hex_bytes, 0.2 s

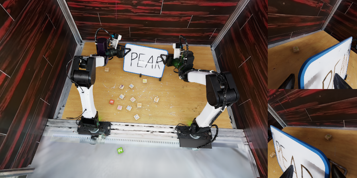R 207 714 628, -55 27 79, 81 39 43, 59. L -49 716 691, 87 18 46, 50 -41 -77, 57. Camera 889, 0 89 46, 100 0 0

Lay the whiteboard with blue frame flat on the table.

8018038337F880B8025F67FA7FE83E7FC7F97F265E
